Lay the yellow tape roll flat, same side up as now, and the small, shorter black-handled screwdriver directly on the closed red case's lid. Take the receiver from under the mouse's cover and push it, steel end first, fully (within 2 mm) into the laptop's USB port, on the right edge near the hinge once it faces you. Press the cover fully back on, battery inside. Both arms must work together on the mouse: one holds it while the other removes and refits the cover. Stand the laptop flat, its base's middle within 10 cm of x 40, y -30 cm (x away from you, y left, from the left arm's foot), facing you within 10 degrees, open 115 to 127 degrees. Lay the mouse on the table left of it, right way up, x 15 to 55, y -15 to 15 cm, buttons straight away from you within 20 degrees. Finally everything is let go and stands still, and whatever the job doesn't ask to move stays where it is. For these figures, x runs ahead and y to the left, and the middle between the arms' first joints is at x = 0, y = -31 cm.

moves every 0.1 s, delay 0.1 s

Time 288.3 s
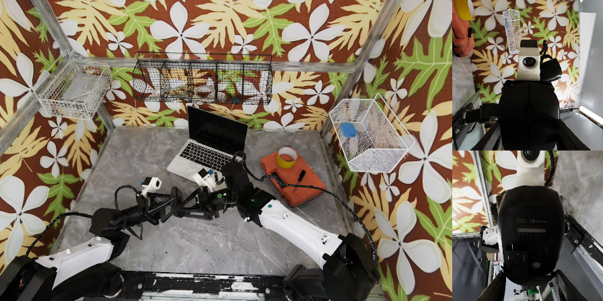C551 R467654317405523480522597506052 L463655326594478525479402496056

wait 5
R499501499499499500506
R498501499
R497501499
R496501499
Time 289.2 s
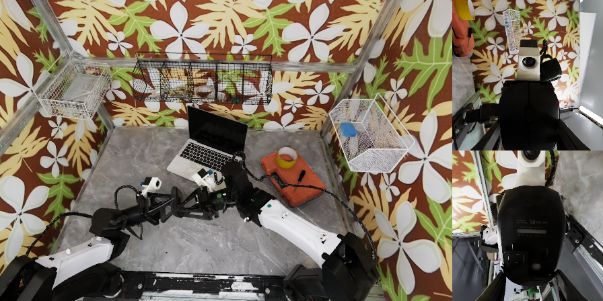C551 R467654317405523479522597506052 L463655326594478525479402496056

R496501499
R495501499
R496501499
R496501499
R496501499
R496501499
R496501499
R496501499
R496501499
R496501499
R496501499498495499500
R496501499497490499500
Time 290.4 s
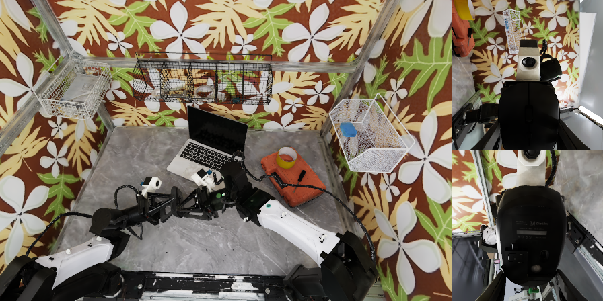C551 R466655317405522478522597506052 L463655326594478525479402496056

R497501498497490499500
R498501496498493499500 L502499498
R498501494498491499500 L503499496
R498500494498487499500 L503498496
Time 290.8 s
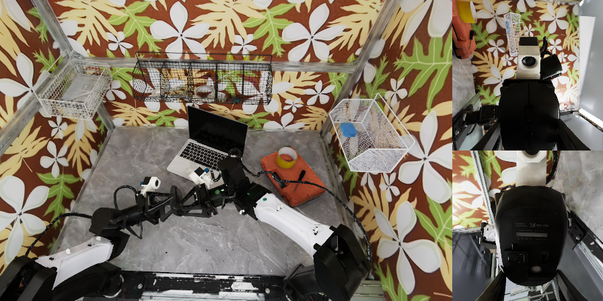C551 R466655318407522472521598505052 L462655327594479527479402497056

R498500494498488499500 L502499496
R498501493498491499500 L503499495502503500490
R499501490499494499500 L504499493502504501490
R498501491499496500500 L504499493502504501490
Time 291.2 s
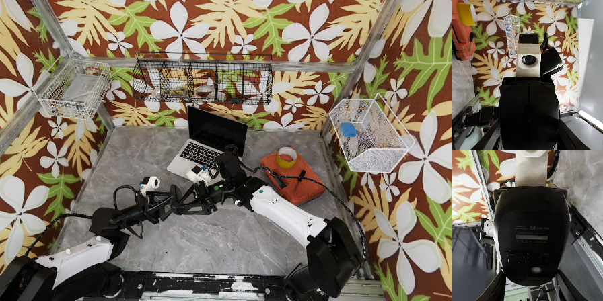C551 R466655318409522465522597505052 L462655327594479528479402497056

R498501492499496500500 L503498494502503500490
R498500492499497500500 L503498494502503500490
R498500493500497500500 L503498494502503500490
R498500493500497500500 L503498495502503500490
R498500493500497500500 L503498495502503500490
R498500493 L503498495502502500490
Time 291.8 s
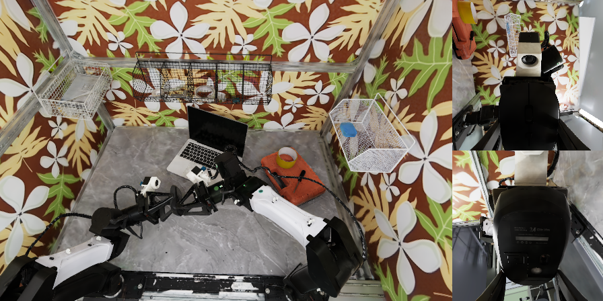C551 R466655318409522464522597505052 L462655327594479527479402497056

R498500494 L503498495
R498500494 L503498496
R498500494500498500514 L502498496
R498500494 L502498496
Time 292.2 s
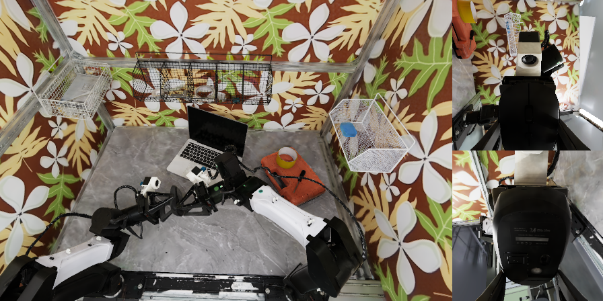C551 R466655318410522463522597505054 L462655327594479526479402497056

R498500495500498500496 L502498496
R501500503500500500493 L500498499
R502500506500501500493 L499498500
R502498505
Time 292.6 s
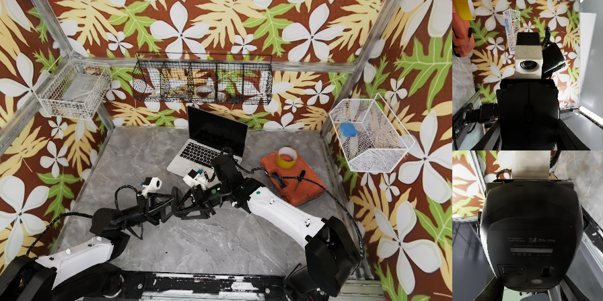C551 R465655315411522460521598506055 L463655326594478525479402496056

R502498503
R502499502
R501499502
R501499502
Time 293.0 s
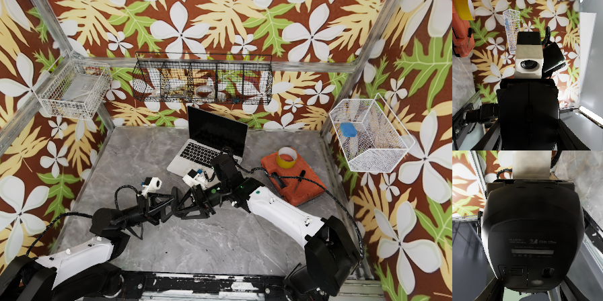C551 R465655315411522460521598506054 L463655326594478525479402496056

R501499502
hold
hold
hold
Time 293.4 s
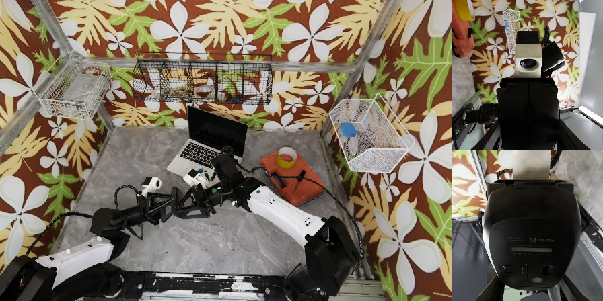C551 R465655315411521460521598506054 L463655326594478525479402496056

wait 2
R500499501500501499509
R500499501500501499509
R500500500500501499505
R499502498
R499502498
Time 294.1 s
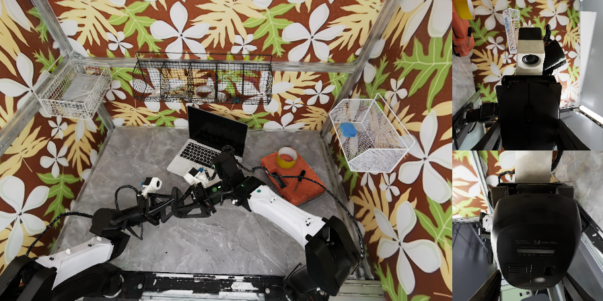C551 R465654316411522461521598506062 L463655325595478524479402496056

R500502498
R510499502501504500500
R517497504501507500500
R521496503501508500500
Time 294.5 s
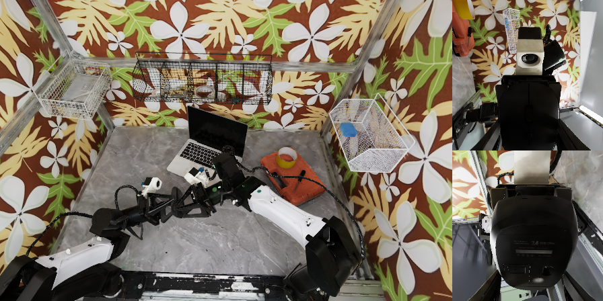C551 R466655316410522462522597506062 L463655325595478524479402496056

R515496503501507501500
R512499502501505500500
R510502502500505500500
R510501503500505500500
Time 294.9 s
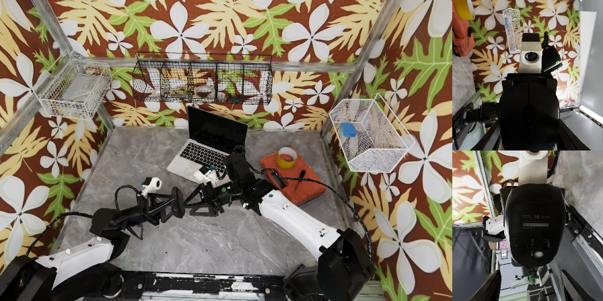C551 R471653317407523469522597506062 L463655325595478524479402496056

R511500503501505500500
R509498503501504501500
R509499502501504501500
R509501501501504500500
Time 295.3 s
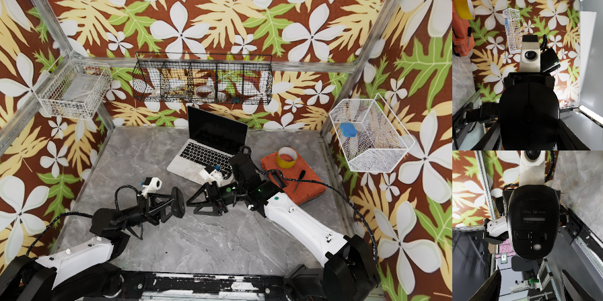C551 R474652318406523474522597506062 L463655325595478524479402496056

R507501501501503501500
R504501501
R502502500
R500502500
